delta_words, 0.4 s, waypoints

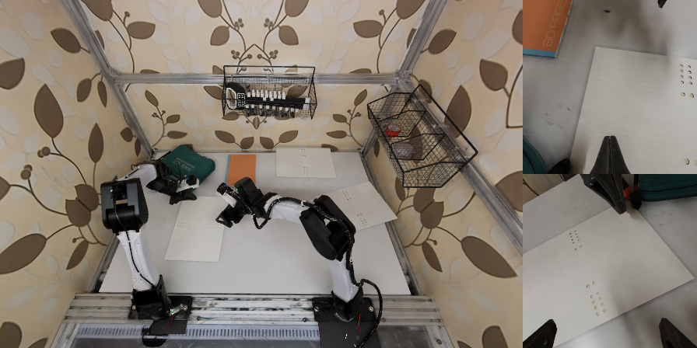R -148 799 466, -73 65 20, 44 22 87, 90. L -297 826 551, 68 73 6, 10 -1 -100, 0. Camera 884, -1 77 64, 100 1 0

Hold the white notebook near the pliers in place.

R left 22 down 9 near 49 tipaway 6 ccw 9 tipright 7 L right 0 tipaway 0
